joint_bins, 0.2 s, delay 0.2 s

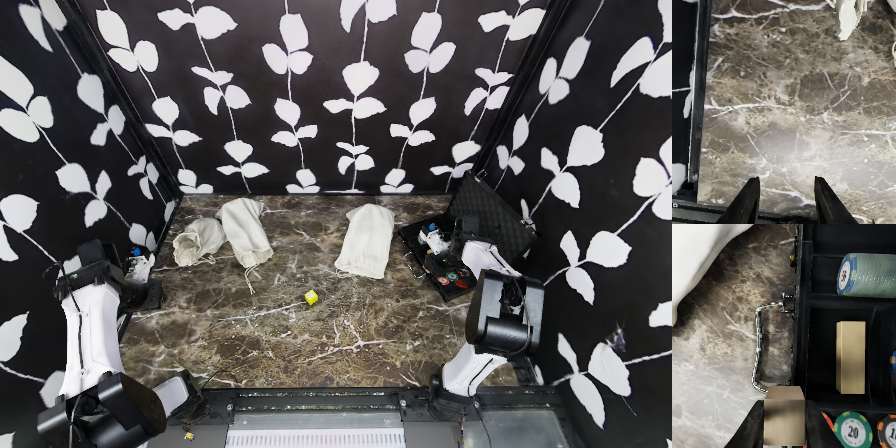R joints -13 97 63 -35 -17 -36, 371 -347 76, 39 20 -90, 41 -91 -2, 25. L joints 31 65 61 -67 8 22, 212 407 173, 32 4 -95, 14 -99 0, 40. Camera -120 -39 877, 63 -1 -77, -1 -100 1

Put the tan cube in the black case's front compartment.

125 131 129 130 127 127 55 128 128 128 128 128 128 114
